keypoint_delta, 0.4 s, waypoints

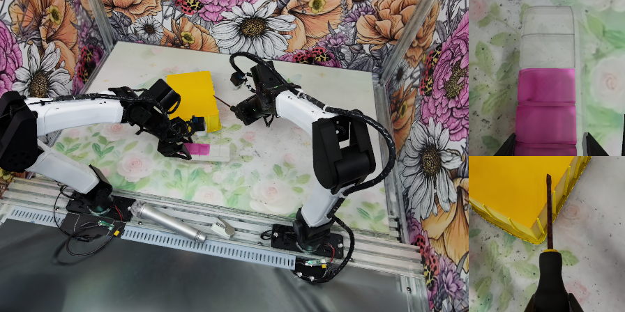R 33 723 646, -44 78 45, 76 6 65, 25. L -126 751 527, 54 84 -3, -2 -2 -100, 55. Camera 852, 1 83 56, 100 -2 0

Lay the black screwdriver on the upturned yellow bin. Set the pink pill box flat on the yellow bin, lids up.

R438482532558489569527484525 L481472490506498542506495459
